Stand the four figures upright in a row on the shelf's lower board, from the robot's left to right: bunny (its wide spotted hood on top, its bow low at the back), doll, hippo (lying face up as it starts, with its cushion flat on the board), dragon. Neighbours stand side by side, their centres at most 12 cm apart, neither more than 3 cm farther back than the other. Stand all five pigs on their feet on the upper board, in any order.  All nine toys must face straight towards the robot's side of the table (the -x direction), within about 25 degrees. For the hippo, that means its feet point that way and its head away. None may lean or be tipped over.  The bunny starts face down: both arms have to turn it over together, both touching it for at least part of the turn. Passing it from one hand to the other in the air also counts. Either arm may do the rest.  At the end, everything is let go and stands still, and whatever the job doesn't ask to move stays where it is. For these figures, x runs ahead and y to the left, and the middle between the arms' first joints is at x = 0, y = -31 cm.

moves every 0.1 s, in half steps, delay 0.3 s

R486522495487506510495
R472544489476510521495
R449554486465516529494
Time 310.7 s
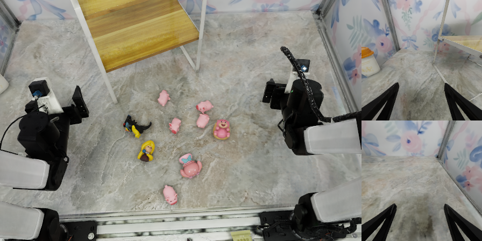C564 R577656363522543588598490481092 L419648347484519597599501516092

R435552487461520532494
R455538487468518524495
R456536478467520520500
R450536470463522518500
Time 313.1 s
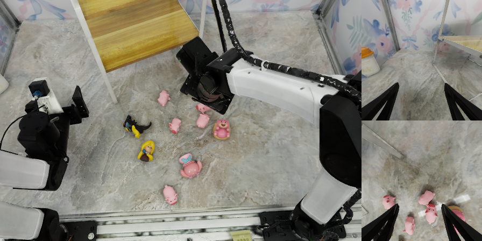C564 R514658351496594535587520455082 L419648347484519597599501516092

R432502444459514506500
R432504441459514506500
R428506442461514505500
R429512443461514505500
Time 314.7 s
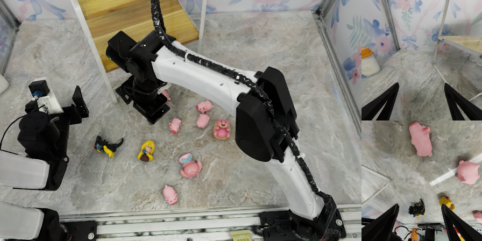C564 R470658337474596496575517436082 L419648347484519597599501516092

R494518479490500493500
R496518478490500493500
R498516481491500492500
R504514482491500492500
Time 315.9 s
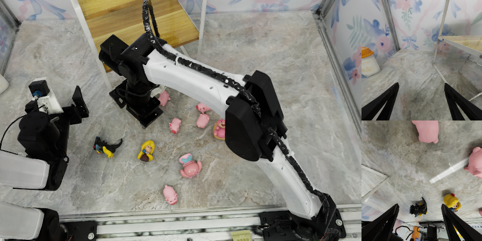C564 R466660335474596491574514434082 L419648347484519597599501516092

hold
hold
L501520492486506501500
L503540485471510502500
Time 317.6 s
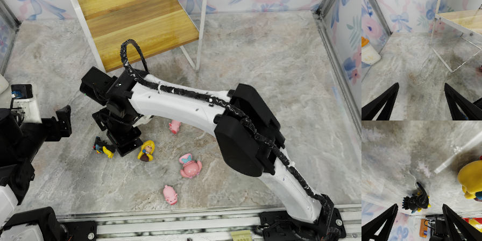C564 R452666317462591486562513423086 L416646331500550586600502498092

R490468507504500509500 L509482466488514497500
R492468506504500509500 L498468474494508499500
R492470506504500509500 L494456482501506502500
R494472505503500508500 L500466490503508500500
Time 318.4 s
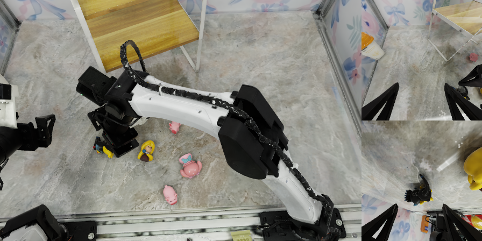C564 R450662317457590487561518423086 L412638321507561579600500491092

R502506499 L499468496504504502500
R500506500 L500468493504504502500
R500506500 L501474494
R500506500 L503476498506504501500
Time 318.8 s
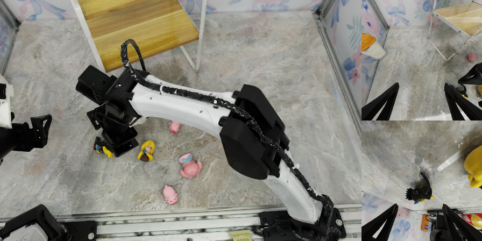C564 R449662317457589487561518423086 L411636320507561579600500491092

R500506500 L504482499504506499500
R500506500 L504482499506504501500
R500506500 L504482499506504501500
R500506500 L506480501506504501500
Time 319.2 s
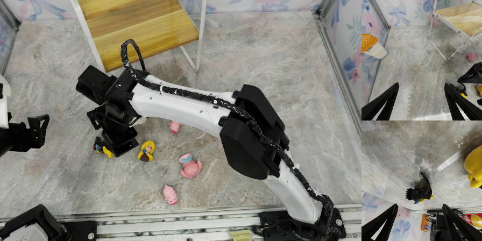C564 R449662317457589487561518423086 L410635320507562578600500491092

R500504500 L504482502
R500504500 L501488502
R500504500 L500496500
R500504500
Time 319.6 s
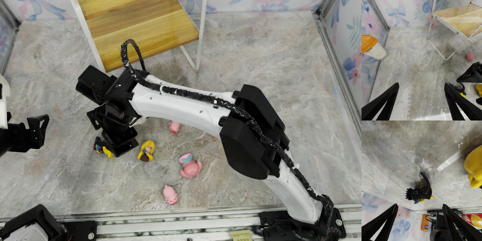C564 R449662317457589487561518423086 L411633319508561579599500490092

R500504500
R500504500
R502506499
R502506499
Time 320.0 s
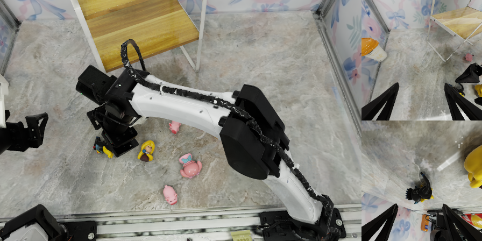C564 R449662317457589487561518423086 L411632320509560580599501489092

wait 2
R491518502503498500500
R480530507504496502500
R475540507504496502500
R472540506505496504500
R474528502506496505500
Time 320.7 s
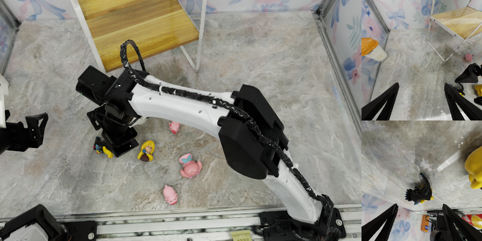C564 R449663317457589487561518423086 L411632320508560580599501489092

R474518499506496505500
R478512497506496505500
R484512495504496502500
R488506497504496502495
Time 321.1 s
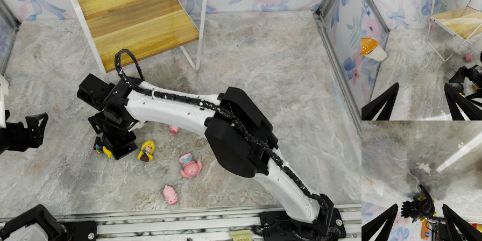C564 R447671317459590486561516423086 L411632320508560580599501489092

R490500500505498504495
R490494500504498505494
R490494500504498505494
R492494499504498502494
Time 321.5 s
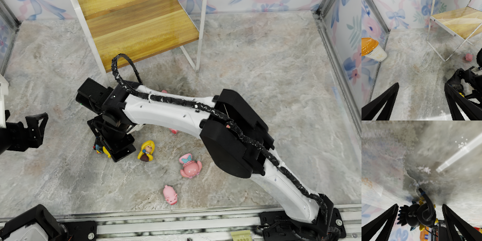C564 R446673317459590486562516423083 L411632320508560580599501489092

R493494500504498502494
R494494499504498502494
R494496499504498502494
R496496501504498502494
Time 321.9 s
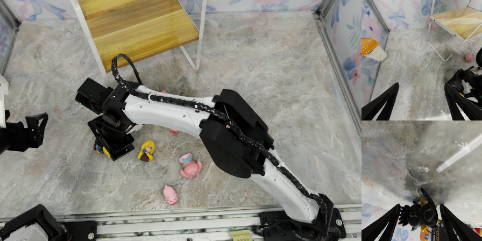C564 R446673317458590486562517423075 L411632320508560580599501489092

R497496502501498502495
R500496503501500502495
R507480500499500498507
R514464495496498495500
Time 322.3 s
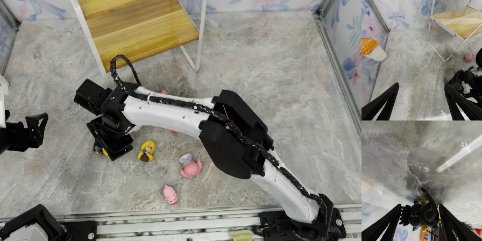C564 R445673316458590486562518424072 L411632320508560580599501489092

R513436500495494506500
R508410507495490516500
R509420506493490518500
R507406512496486531500
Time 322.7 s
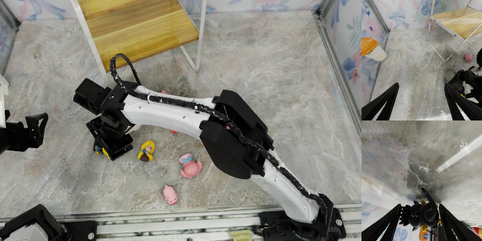C564 R445672316459590486563518425072 L411632320508560580599501489092

R505398519498482544500
R516392521497478552500
R524390522498474560500
R533390517496472561500
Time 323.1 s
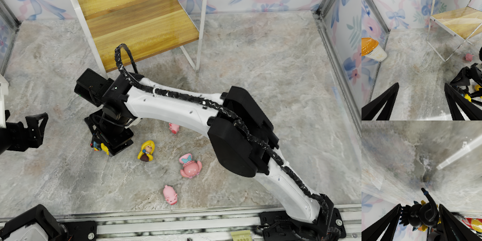C564 R445665317453587482566521428072 L411632320508560580599501489092

R541388511497472562500
R530404503497476552500
R534402495499476551500
R541402494497474552500
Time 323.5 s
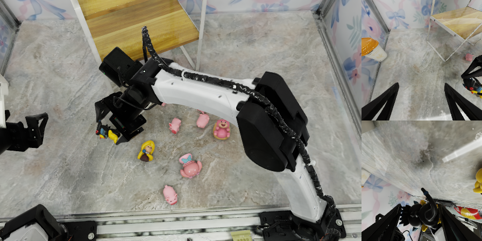C564 R451654322437574475566533432072 L411632320508560580599501489092

R543412487498476547500
R548406491498476550500
R555400496497476552500
R558404496497476552500
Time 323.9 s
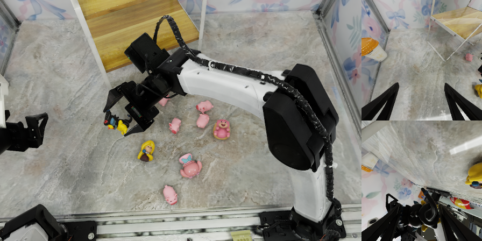C564 R457645323427560468564544437072 L411632320508560580599501489092

R558406496498478550500
R548424496498484540500
R542438498499490531500
R528452494500494523500 L511496504501488492495
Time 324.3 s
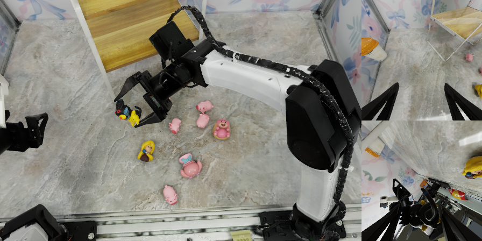C564 R464636325419544462558555440072 L411632320508560580599501489092

R517460489501494517500 L523492507501476484495
R510462487501494514500 L547482512508470474494
R509462488501494514500 L558472514515466466494
R509464488501494512500 L560466512518464461494
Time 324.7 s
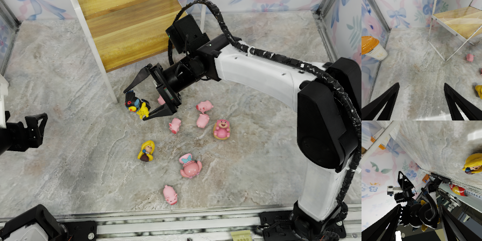C564 R469632327416536460554559440072 L411633319507561579600499491089

R507464487501494512500 L558462514521464459494
R507470490500496510500 L535468513518468464494
R505480494500498507500 L537468512518470464494
R503494498 L541462511522470463494
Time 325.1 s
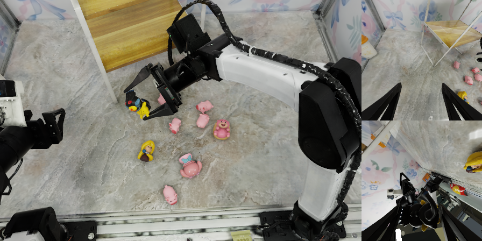C564 R469630327415534459553561441072 L425629320511554583599486496081

L543462510521478469494
R500506503 L544458509522478466494
R500504503 L543454510522474463494
R500504503 L549458508521478464495
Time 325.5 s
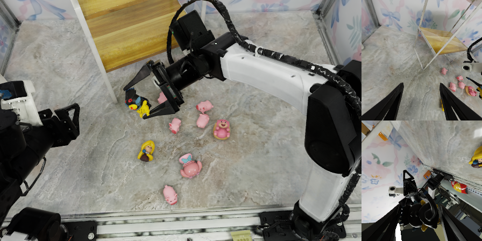C564 R470626325415531458551564443072 L436626320514548587596471500072

R500504503 L554464509518480464500
R500504503 L554466509516478465500
R500504503 L563464507517480462500
L546468505514484469500
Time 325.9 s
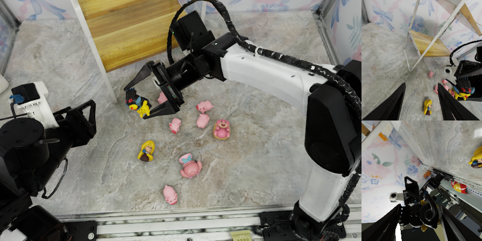C564 R470626325415531458551564443072 L447622320518539590590456500065

L542472503513486475500
L544476499510490480500
L554482494508496484500
L549488495506498488500
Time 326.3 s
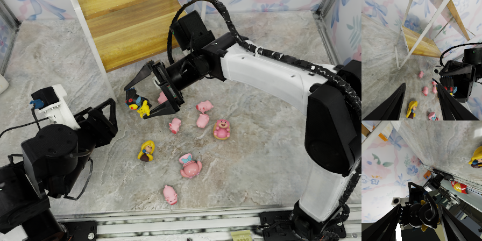C564 R470626325415530458551564442072 L458620320520533592584446501065

L532478499506496488500
R498502497 L532476499506500488500
R498502497 L529478498506500491500
R498502497 L529476498506500491500
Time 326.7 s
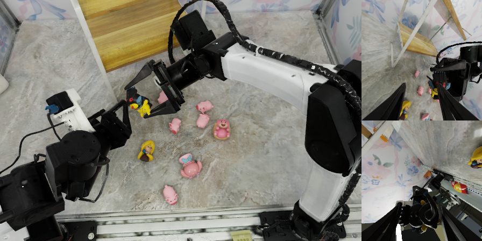C564 R470626326414531459551563442072 L465622319521531593582443501065

R498502497 L526476498506498491500
R498502497 L523478497504498492500
R498502497 L522476499506498491500
L522476499506498491500
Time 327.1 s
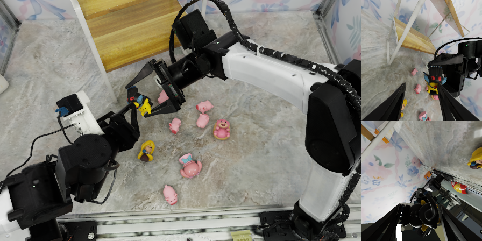C564 R471626327414531459551563442072 L469623318523531592582442500065

L520476500504498492500
L516476501504498492500
L510474503504498492500
L507474502505498494500
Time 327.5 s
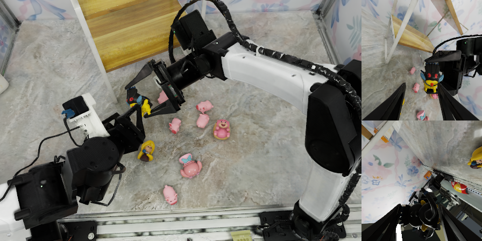C564 R470626326414531459551563442072 L472623317523531592581442499065

L506476501504498495500
L506476501504498495500
L506480501504498495500
L503490500
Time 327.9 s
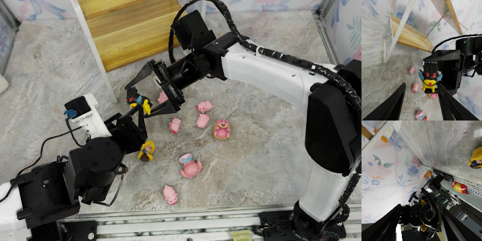C564 R470626326414531459551563442072 L472623317524531592581441499065

hold
hold
hold
hold
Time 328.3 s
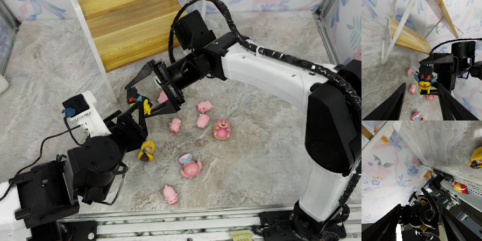C564 R470626326414531459551563442072 L473620317524528593579439499065

L517496515502504496500
L530490530504506492500
L533494540504506495500
L527498542502506496500
L518498537503506498500
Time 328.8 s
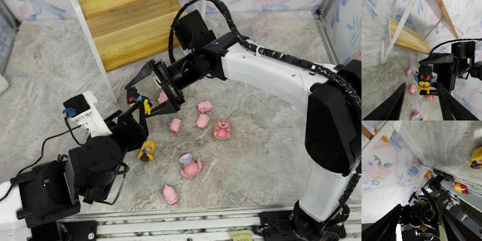C564 R470626326414531459551563442072 L474620318524528593579438498065

L513502533503506500500
L508504527501504502500
L501508522500502503500
L503504513500502503495
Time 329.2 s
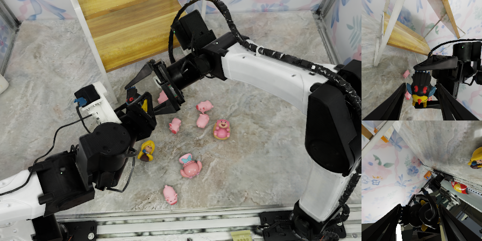C564 R470626326414531459551563442072 L477621324524528593578437499065

L502500509500504503495
L504498505500504503494
L501498504500504503494
L501500504501504504494
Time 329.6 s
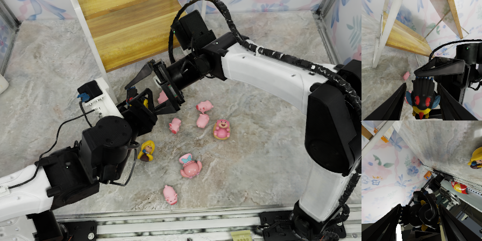C564 R470627326414531459551563442072 L477623327523528593578438499062

L500502503501504504494
L501502502500502503494
L500502500501502502494
L502502499500502500494
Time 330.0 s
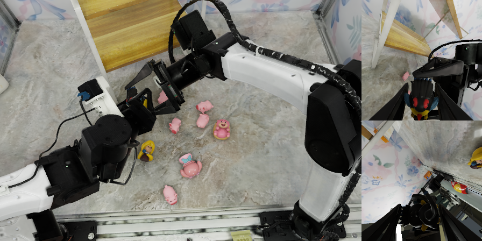C564 R470627326414531459551563442072 L477622327524528593578438499053

L502502499500502500494
L502502499500502500494
L502502499500502500495
L502502499500502500507
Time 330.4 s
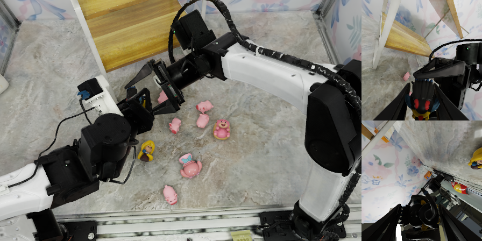C564 R470626326414531459551564442072 L477622328523528593579439499047

R502502499499500498515
R502502499499500498515
R502502499499500498510
L494504499
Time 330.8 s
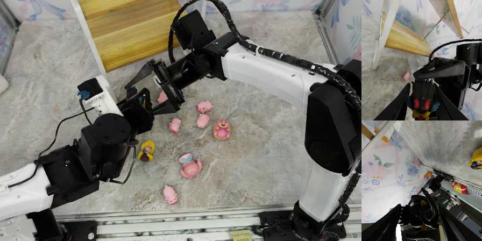C564 R470626326414531459551564442074 L477622328524528593579439498047

L493504500
L493504500
R524496499499496498500 L494504499
R547494499495494496500 L494502499
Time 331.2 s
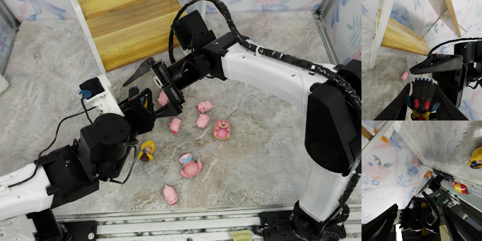C564 R470627326414531459551563442086 L478622327526528592579438496047

R563484510496494498500 L496500501
R570468522501496502500 L494500502
R563474527513502497500 L491498502500494500500
R548482524526504495500 L496500501
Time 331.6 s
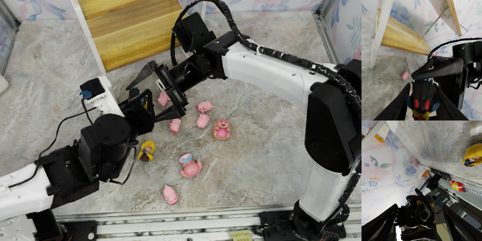C564 R473628325416532456554561441087 L479623327527528592579439496047

R549488515540502490500
R560482512553502484500
R574472509562502483500
R584468509567502482500
